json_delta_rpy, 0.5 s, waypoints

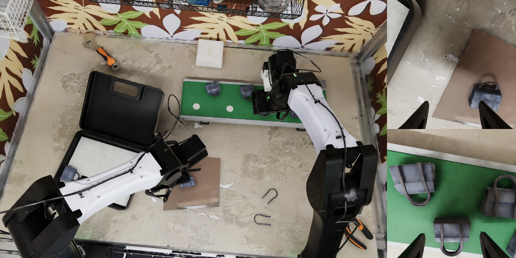R 478 -206 70, 25 5 -97, 18 -98 0, 67. L 229 72 57, 8 6 -100, 39 -92 -2, 61. Camera 62 -3 875, 37 2 -93, 8 -100 1

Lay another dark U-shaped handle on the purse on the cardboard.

{"right": {"position": {"x": -90.9, "y": -9.1, "z": 23.4}, "rotation": {"roll": -0.4, "pitch": 1.9, "yaw": -18.9}, "grip": 0.64}, "left": {"position": {"x": -3.0, "y": 103.8, "z": 10.8}, "rotation": {"roll": -0.5, "pitch": -0.4, "yaw": 19.6}, "grip": 0.57}}
